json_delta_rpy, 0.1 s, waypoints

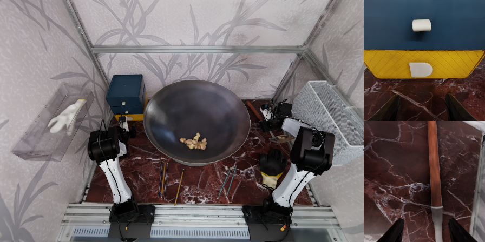R 473 -420 69, 57 -6 -82, 25 -94 24, 56. L 485 413 38, 95 4 -31, 4 -100 0, 57. Camera -117 70 881, 60 1 -80, 1 -100 -1

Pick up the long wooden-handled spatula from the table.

{"right": {"position": {"x": 1.5, "y": -8.2, "z": -8.7}, "rotation": {"roll": -0.4, "pitch": 4.0, "yaw": 0.9}, "grip": 0.59}, "left": {"position": {"x": 0.2, "y": 0.1, "z": 0.1}, "rotation": {"roll": 0.3, "pitch": 0.3, "yaw": 0.0}, "grip": 0.67}}
